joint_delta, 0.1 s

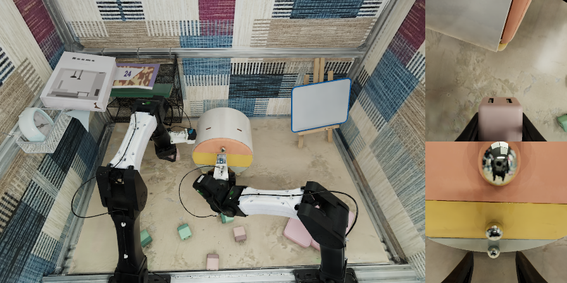R joints 60 112 73 -6 58 39, 357 23 130, 92 -10 -39, -10 -99 2, 50. L joints -9 118 123 -88 11 69, 402 208 177, 4 -21 -98, -98 -21 0, 41. Camera -117 74 885, 63 -2 -77, -3 -100 0

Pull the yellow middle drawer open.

R491508510505494490501 L500500501500500500489
